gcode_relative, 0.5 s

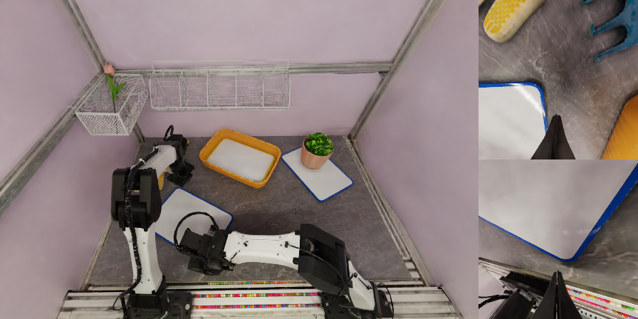R 111 188 31, -3 37 -93, -19 -92 -36, 0. L 441 286 47, 10 -2 -99, 85 -51 9, 0. Camera -45 56 793, 63 -1 -77, -1 -100 0

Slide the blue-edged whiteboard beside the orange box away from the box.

T1 G91 G1 X-0.3 Y-0.5 Z-1.3 A0.1 B0.2 C-0.1 S0.0
T2 G91 G1 X-0.1 Y0.5 Z0.8
